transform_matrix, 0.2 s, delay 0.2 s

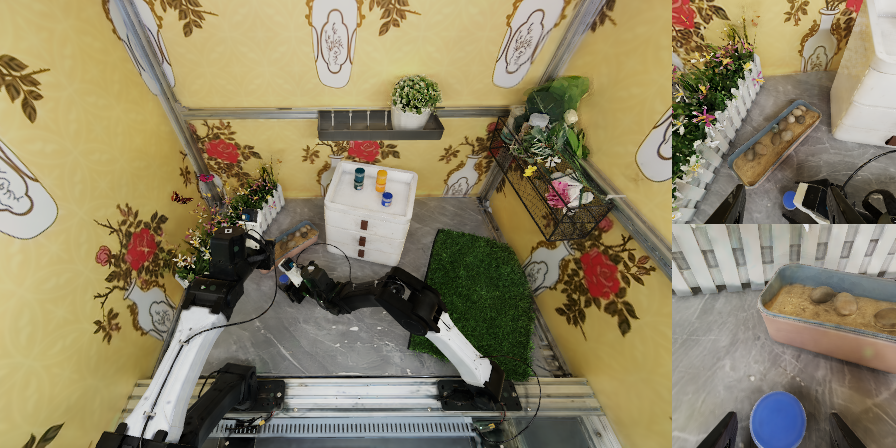R 339 235 28, 48 77 -43, 85 -53 0, 61. L 316 259 280, 87 -13 -48, -14 -99 0, 52. Camera -129 59 875, 65 1 -76, 0 -100 -1
right matrix: 0.229 0.848 0.479 0.339 0.359 -0.531 0.768 0.235 0.905 -0.004 -0.426 0.028; gripper: 0.061
left matrix: 0.479 -0.143 0.866 0.316 -0.069 -0.990 -0.125 0.259 0.875 0.000 -0.484 0.280; gripper: 0.052

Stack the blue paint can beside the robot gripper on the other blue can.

right matrix: 0.228 0.850 0.475 0.343 0.362 -0.527 0.769 0.247 0.904 -0.003 -0.428 0.017; gripper: 0.062
left matrix: 0.481 -0.143 0.865 0.315 -0.069 -0.990 -0.126 0.259 0.874 0.001 -0.486 0.280
